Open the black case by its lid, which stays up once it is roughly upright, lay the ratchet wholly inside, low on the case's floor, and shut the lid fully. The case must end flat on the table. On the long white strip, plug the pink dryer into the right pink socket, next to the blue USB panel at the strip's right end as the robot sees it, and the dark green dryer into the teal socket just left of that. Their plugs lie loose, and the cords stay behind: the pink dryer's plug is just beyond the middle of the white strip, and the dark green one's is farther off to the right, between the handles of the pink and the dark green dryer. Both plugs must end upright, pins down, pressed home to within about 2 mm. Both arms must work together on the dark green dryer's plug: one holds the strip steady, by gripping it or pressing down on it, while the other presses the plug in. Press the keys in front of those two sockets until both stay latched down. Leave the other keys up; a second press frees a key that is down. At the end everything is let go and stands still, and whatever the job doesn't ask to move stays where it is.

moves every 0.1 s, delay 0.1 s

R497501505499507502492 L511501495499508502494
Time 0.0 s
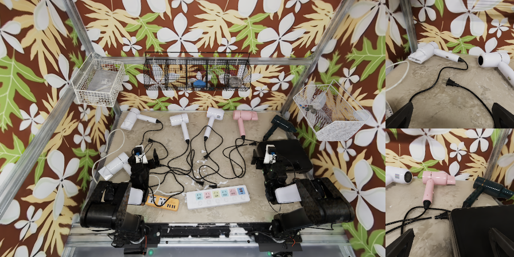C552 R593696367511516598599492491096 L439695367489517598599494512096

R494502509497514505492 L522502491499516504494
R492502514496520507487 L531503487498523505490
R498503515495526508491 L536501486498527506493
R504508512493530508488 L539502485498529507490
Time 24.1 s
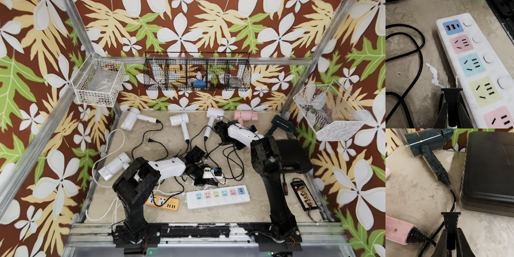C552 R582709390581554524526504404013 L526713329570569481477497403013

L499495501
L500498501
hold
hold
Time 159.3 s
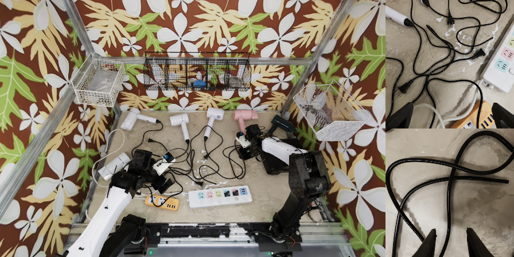C552 R571718371490596525592500538040 L472687331548578539564499423096

R495441481504500502524
R497457486503500501513
R497471492
R498483497
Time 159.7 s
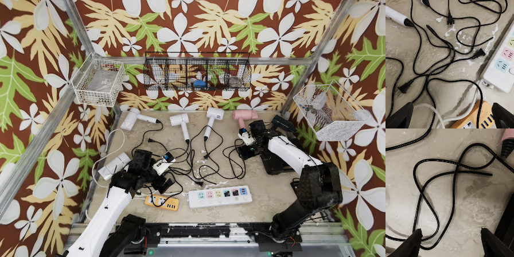C552 R570703366489596527592500540076 L472687331548578539564499423096

R498486500503501501500
R497485502504501502500
R497484503504501502500
R497485504505501502500
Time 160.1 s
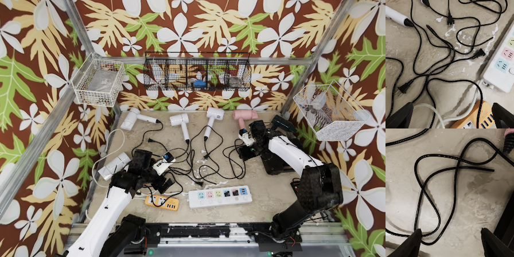C552 R570703364489596525592500540076 L472687331548578539564499423096

R498486504504501501500
R498492503503501501500
R499497502
hold
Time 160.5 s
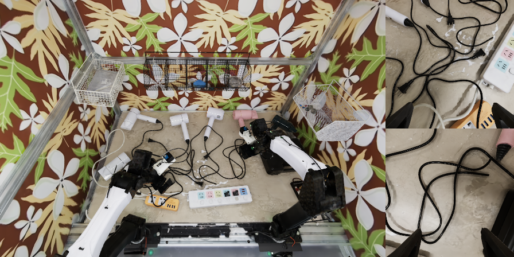C552 R570699365488595529592500539076 L472687331548578539564499423096

hold
hold
hold
hold
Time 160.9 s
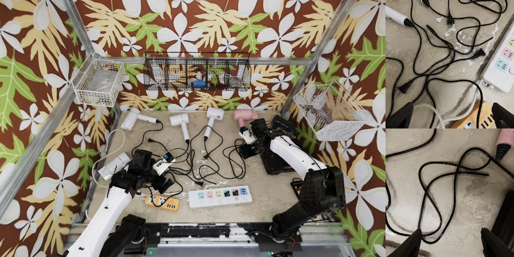C552 R570699365488595529592500538076 L472687331548578539564499423096

hold
hold
hold
hold
